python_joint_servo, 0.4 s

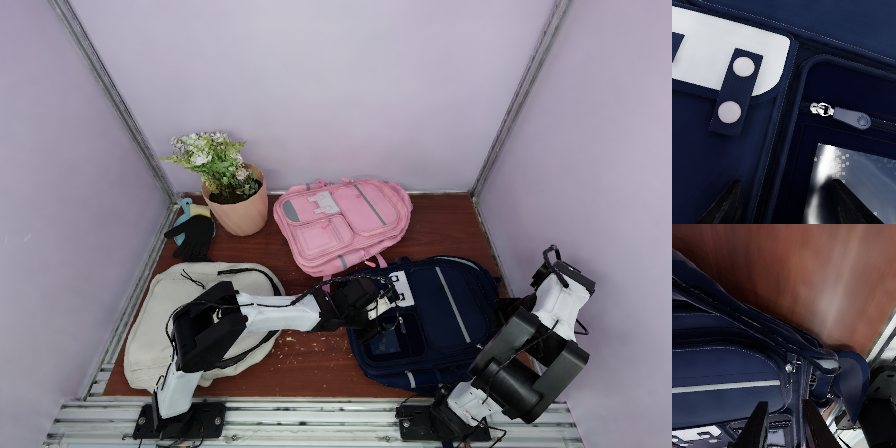R joints -45 86 64 -74 -6 37, 174 -451 110, 0 16 -99, -99 -11 -2, 21. L joints -63 120 79 -10 3 4, 235 -167 48, 24 -58 -78, -92 -38 0, 57. Camera -120 -71 876, 64 2 -77, 1 -100 -1
right.servo_j([-0.779, 1.504, 1.120, -1.295, -0.105, 0.653])
right.gripper.move(0.021)
left.servo_j([-1.102, 2.101, 1.378, -0.167, 0.044, 0.068])
left.gripper.move(0.057)

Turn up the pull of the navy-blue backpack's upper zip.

right.servo_j([-0.811, 1.509, 1.117, -1.344, -0.130, 0.680])
left.servo_j([-1.104, 2.124, 1.359, -0.211, 0.043, 0.072])
left.gripper.move(0.056)
